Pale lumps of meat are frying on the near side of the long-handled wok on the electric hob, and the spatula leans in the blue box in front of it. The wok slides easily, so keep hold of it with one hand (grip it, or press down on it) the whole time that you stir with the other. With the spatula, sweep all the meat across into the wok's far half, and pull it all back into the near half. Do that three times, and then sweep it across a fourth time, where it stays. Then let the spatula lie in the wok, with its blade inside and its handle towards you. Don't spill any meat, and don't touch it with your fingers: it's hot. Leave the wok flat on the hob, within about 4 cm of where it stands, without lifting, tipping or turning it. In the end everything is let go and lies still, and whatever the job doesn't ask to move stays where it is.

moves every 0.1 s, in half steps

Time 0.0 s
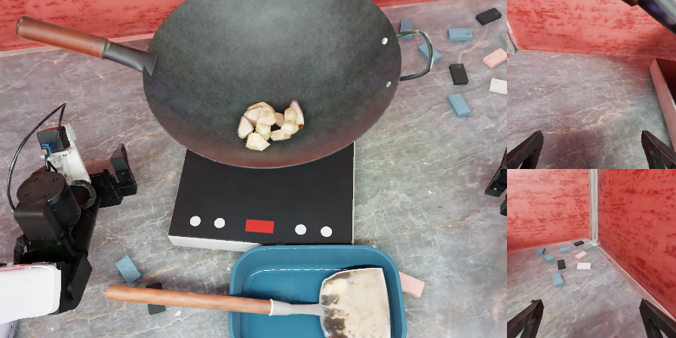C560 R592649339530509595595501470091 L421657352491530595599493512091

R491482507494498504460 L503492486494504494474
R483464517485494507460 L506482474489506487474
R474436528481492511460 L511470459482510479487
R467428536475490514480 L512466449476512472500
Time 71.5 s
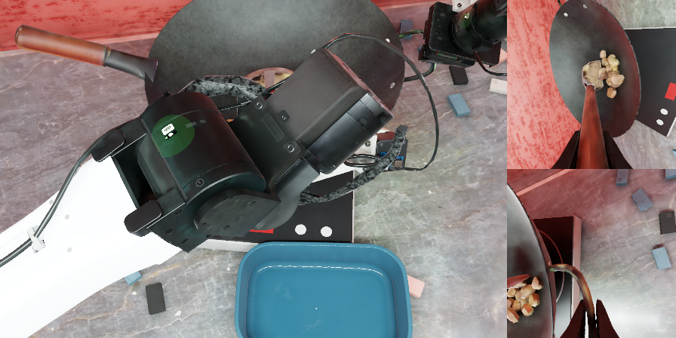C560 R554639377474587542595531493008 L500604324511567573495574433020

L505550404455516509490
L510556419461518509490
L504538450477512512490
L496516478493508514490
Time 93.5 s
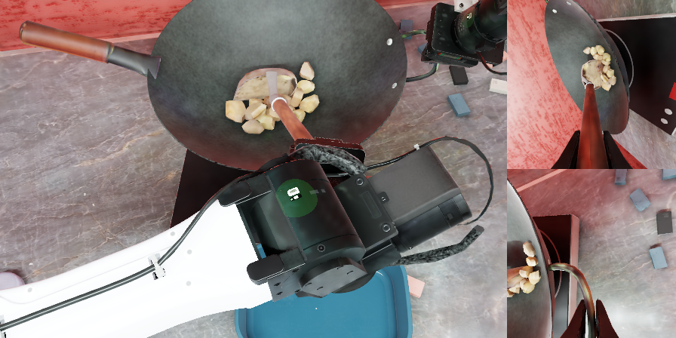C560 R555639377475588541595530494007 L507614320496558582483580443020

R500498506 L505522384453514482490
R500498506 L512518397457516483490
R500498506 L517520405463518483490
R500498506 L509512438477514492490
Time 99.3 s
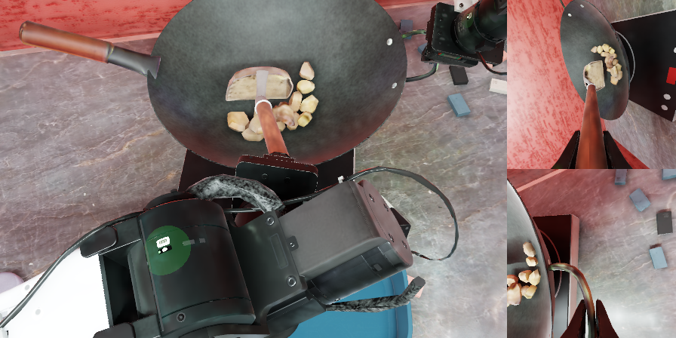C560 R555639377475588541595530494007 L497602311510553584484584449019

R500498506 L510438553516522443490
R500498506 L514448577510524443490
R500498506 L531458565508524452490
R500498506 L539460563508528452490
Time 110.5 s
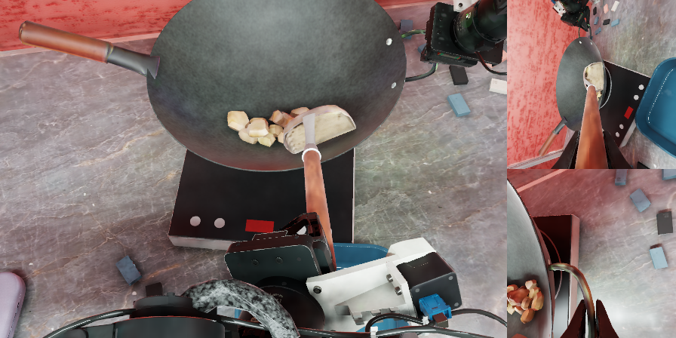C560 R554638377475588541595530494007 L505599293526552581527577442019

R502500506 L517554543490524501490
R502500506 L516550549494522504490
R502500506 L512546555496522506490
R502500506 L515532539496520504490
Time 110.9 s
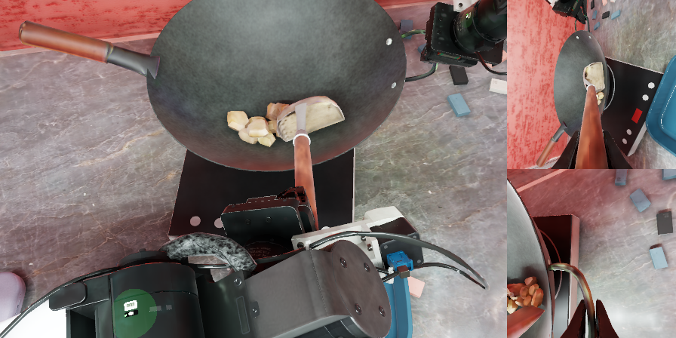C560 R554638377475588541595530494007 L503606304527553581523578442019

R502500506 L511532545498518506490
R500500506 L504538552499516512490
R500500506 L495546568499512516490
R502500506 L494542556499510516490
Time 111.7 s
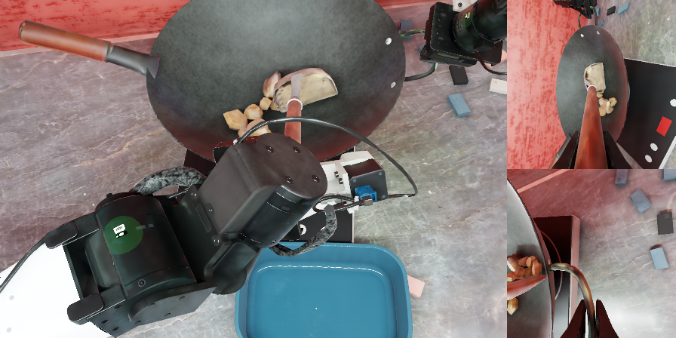C560 R554638377475588542595530494007 L500610320530552580518579442019

L468510582508492521490
L457496585510490521490
R504500500 L448484600512484521490
L456472551514494525490
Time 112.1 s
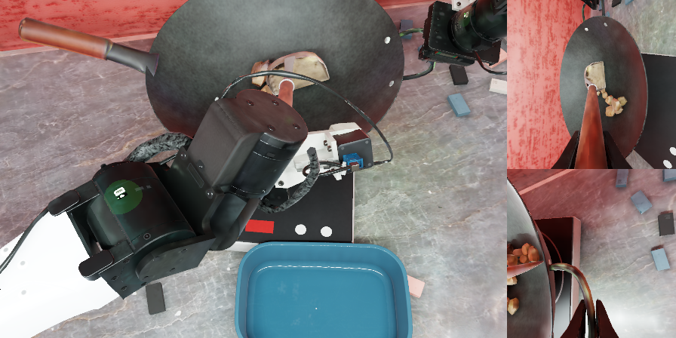C560 R554638378475587542595530493007 L498610329529553580514580442020

R504500500 L466462501514504527490
R506502498 L468460477514506527490
R506500498 L457446457516506531490
R506502498 L450432440516506531490
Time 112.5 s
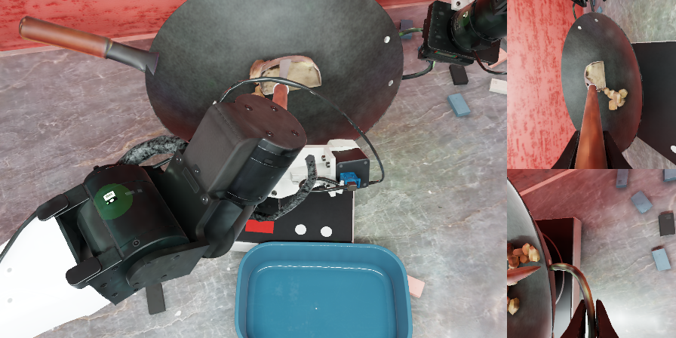C560 R553638378475587542595531493007 L496608326526554580500583444019

R506502498 L445424432516508531490
R504502498 L443430426512508525490
R504500498 L450442420506510523490
R504500498 L450450418503508518490
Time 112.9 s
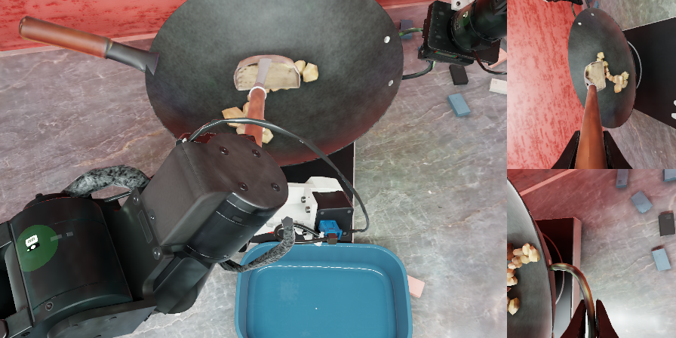C560 R553638378475587542595531493007 L490601315524553582488585449019

R504500498 L462462445501504512490
R504500498 L456474447501504510490
R504502498 L451484438501504510490
R504500498 L445484428503506510490
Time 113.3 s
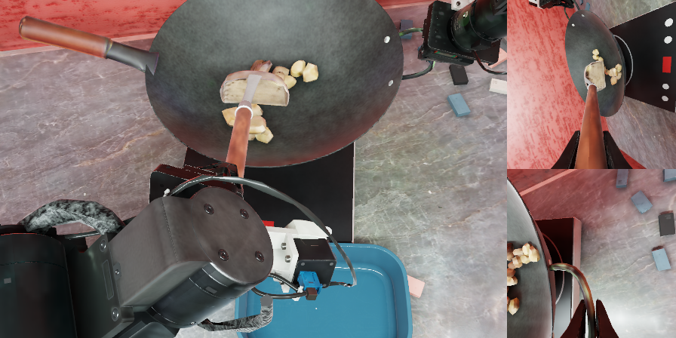C560 R553638378475587542595531493007 L486597303525554580477584450019

L444484420502510504490
L437486425500510502490
L439492433500508502490
L452500450488510503490
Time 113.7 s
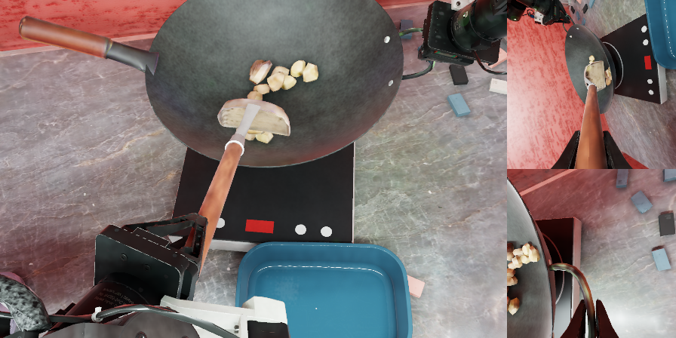C560 R553638378475587542595531493007 L480595291532554578473584453019

L467508463477512506490
L491530491472510504490
L514548507470512498490
L532562526480506502490
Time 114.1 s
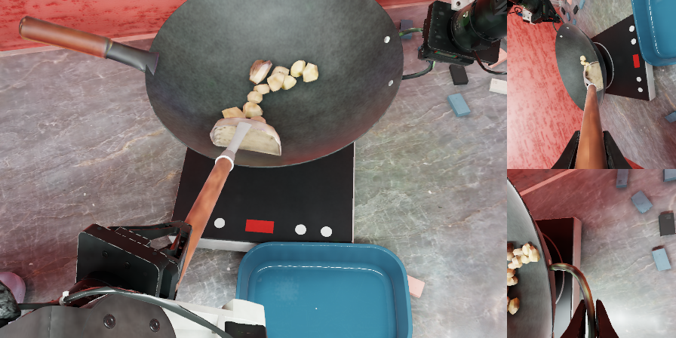C560 R553638378475587542595531493007 L476597290533560573473580447019

L552570530489506511490
L553560520491508511490
L550556530493504510490
L545552542495500508490
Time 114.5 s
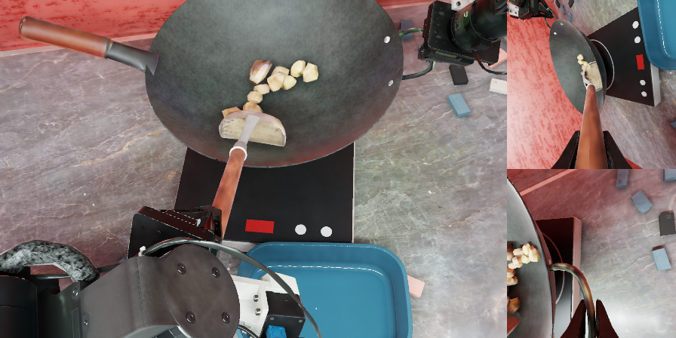C560 R553638378475587542595531493007 L482605298527560575471579446019

L548554554497498508490
L543546543497500508490
L538534551500498506490
L535528563502496506490
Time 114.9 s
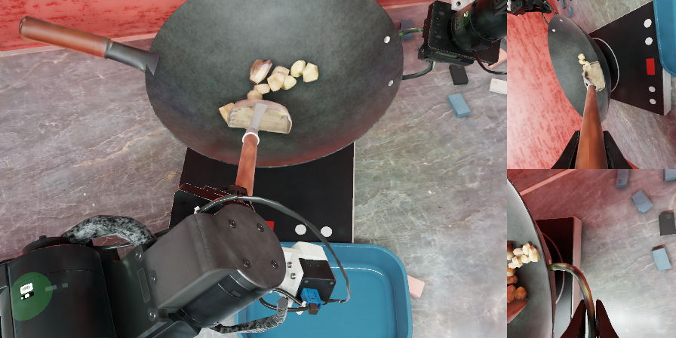C560 R553638378475587542595531493007 L488610306523560577472580446019

L536524581504492504490
L531516567506494502490
L527502572508492501490
L526494580510490499490
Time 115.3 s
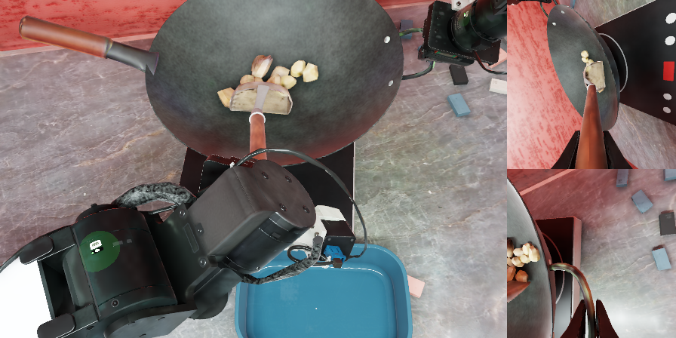C560 R553638378475587542595531493007 L491613315519558579474581447020

L525486596512486497490
L520484584512488497490
L513480589514484495490
L510478601519478493490
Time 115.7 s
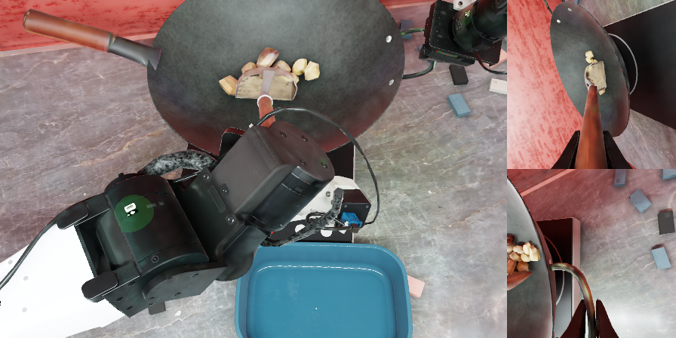C560 R554638378475587542594532490007 L495612323517558580476581447020

L513484563521478486490
R498500498502494496493 L512492521526480480490
R496500496502492494493 L501492508523482484490
R496500496502492494493 L501500488530480478490
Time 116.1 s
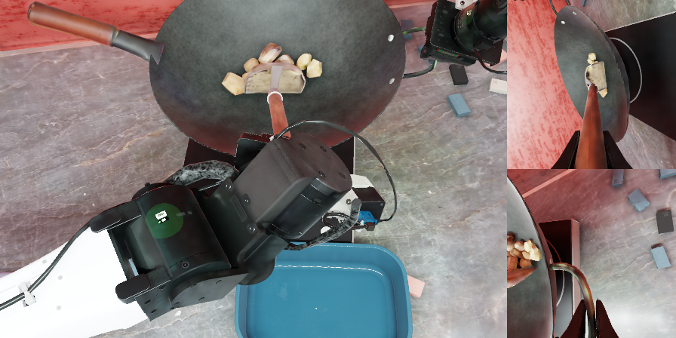C560 R554638378475587542594532489007 L499615324517553583480584450020

R496500496502492494493 L502500474536478473490
R496500496502492494493 L500498472536478473490
R496500496502492496493 L498492480528484478490
R496500496502492496493 L495486486519490481490
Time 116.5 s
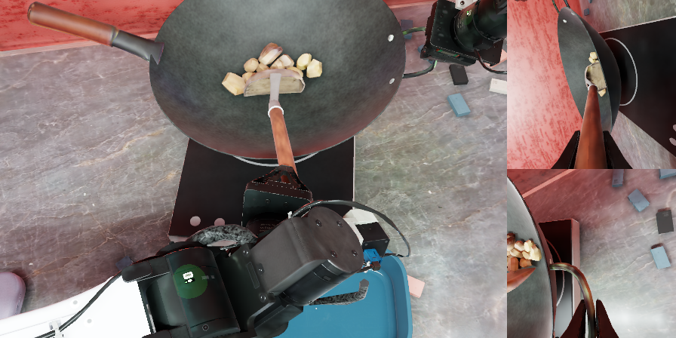C560 R554638378475587542594532489007 L500622318515543589486590459020

R498500498502492496493 L493488487513494485490
R498500496502492496493 L493492485511496489490
R498500496502494496493 L493494489509496491490
R498500496500494496493 L495494490507498492490
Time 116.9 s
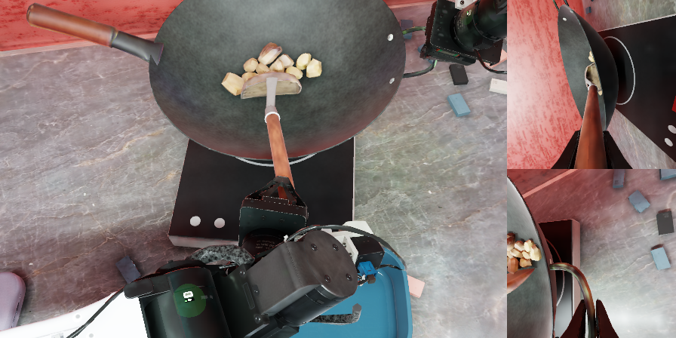C560 R554638378475587543594532490007 L498625316514540591487591462020

R498500496500494496493 L497492492505498492490
R498502496500494496493 L497492490505498492490
R498500496500496496493 L499494490505500492490
R498502494 L497498488502500494490
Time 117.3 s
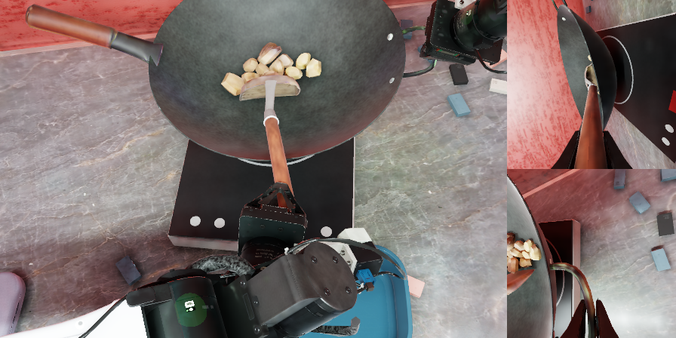C560 R554638378475587543594532491007 L498626315514539591487592463020

R498502494 L499496492502500494490
R498502494 L498494494
R498502494 L498492496
R498502494 L498492496
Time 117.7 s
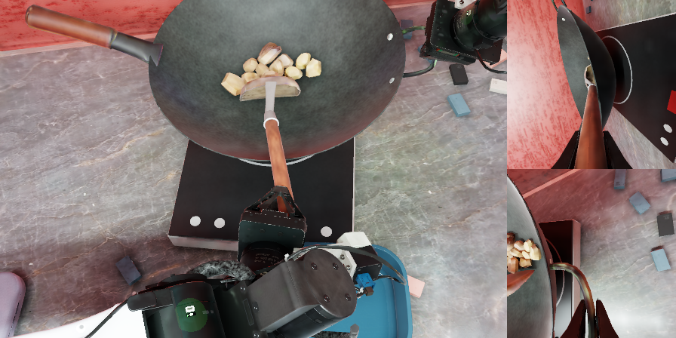C560 R554638378475587543594532491007 L498626314514538591487592464020

R498502494 L498490496
R498502494 L498490496
R498502494 L500492498
R498502494 L500494500
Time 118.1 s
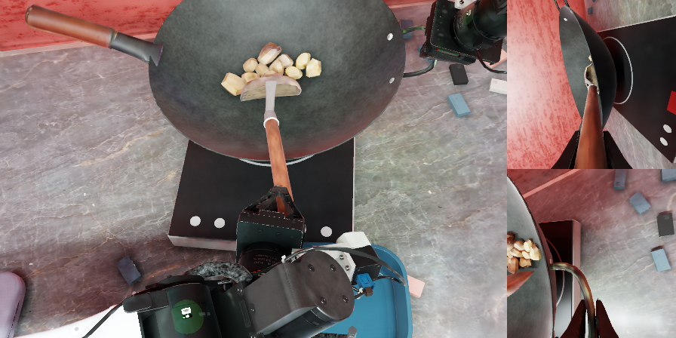C560 R554638378475587543594532491007 L498626314515538591489592464019

R498502494
R498502494
R498502494
R498502494 L502492502497502510490
R498502494 L502488506497504520490
R498502494 L501492512498504524490
R498502494 L503498518500504524490
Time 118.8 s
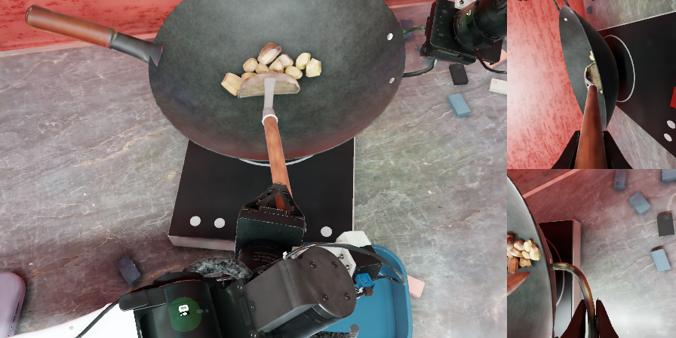C560 R554638378475587543594532491007 L498624314514538591484592464019

R498502494 L502512520502504520490
R498502494 L500520522503502516490
R498502494 L503518518503502512531
R498502494 L501518516501500510531
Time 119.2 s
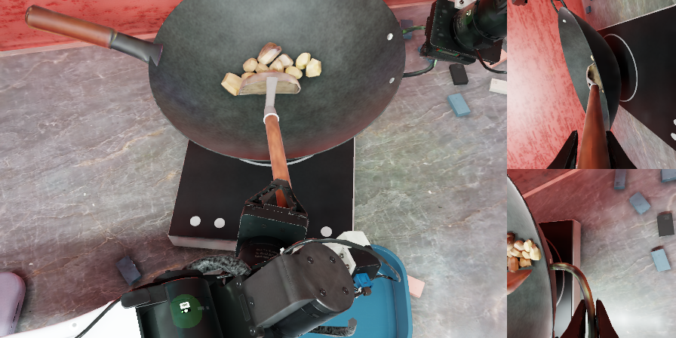C560 R554638378475587543594532491007 L498624315514537592480592466024

R498502494 L499514514499498510525
R498502494 L501518508497500510500
R498502494 L504520506497502510500
R500502494 L504522504495502510500
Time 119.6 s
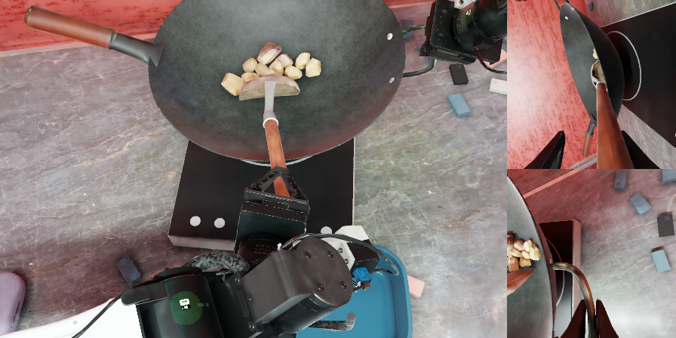C560 R554638378475586543594532492007 L497624316513536592480592467049

R500502494 L504520504495502510500
R500502494498498498526 L508506475495502508500
R500502494498498498526 L510490445
R500502496496506502519 L508480446
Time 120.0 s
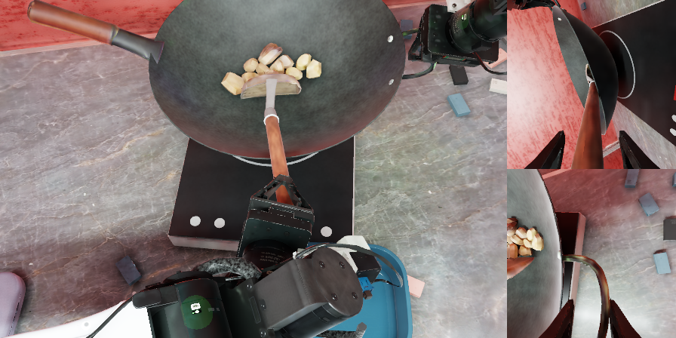C560 R552638377473587541596528502031 L498626314512538592475591465049

R514502507496520506500 L509470434
R519504513497526508500 L501470432
R517504513497526510500 L498466422502492500500
R513504513497524508500 L495474439502494500500
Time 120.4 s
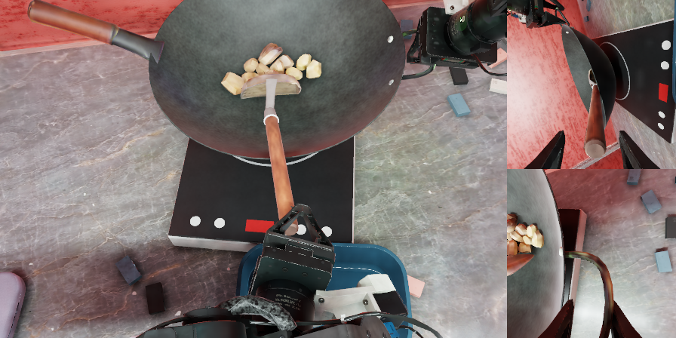C560 R552638376473588540596528503032 L503621301516538591476591466049

R514490507497522508500 L486476443502492502500
R516478501500518506500 L482474441502490502500
R516474497500516504500 L488470441502492502500
R519456487500512504500 L485478459504494500500
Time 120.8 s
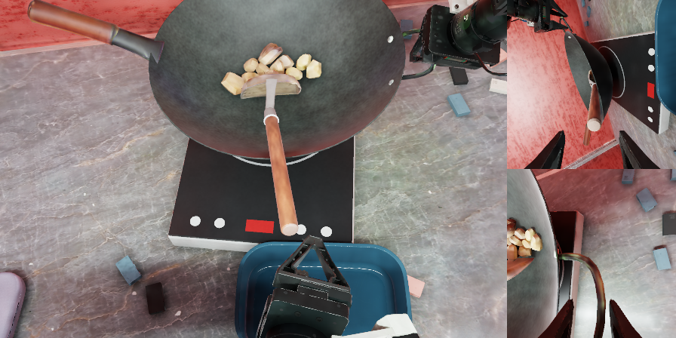C560 R553638376474588540596529499032 L505617291516539591477591465049

R520442479500512504500 L475488486504492502500
R520436475502510504500 L474492502504492504500
R516446477500510504500 L484490503504494502500
R512458477498508504500 L488490501504496502500
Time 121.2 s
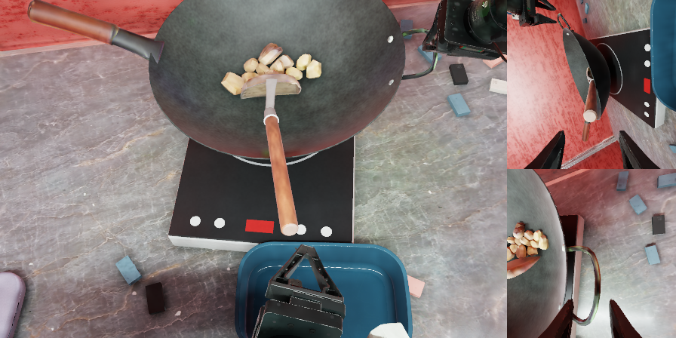C560 R555630374474587543595530497032 L503617290514539591477591464049

R509470483496508504500 L492488501
R509478483494506504500 L494490502
R509476483496506504500 L496492500
R509478485496506504500
